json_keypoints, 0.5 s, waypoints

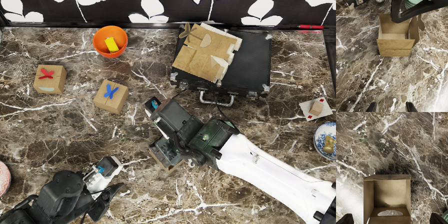R 272 8 152, 35 30 -89, 66 -75 1, 78. L 165 139 152, 52 -56 -65, -74 -68 0, 29. Camera -1 -3 939, 40 2 -92, 1 -100 -2
{"right": {"points": [229.3, -27.6, 258.2, 239.3, 44.5, 151.0, 304.2, -28.7, 152.5]}, "left": {"points": [103.5, 206.6, 229.7, 147.3, 122.7, 152.0, 183.3, 155.9, 151.9]}}

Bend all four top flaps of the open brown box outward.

{"right": {"points": [274.7, 11.7, 237.3, 245.1, 41.5, 117.3, 301.8, -21.1, 117.5]}, "left": {"points": [103.3, 206.7, 229.5, 146.9, 122.5, 151.8, 183.5, 156.3, 151.7]}}
